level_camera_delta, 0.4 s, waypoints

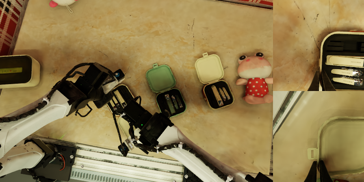R 40 706 -22, -4 100 -7, -56 3 83, 4. L -113 723 131, 29 94 19, 58 -1 -82, 3. Camera 750, 0 98 18, 100 0 0

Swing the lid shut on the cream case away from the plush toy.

R480436526501500503499 L495503499499499503497
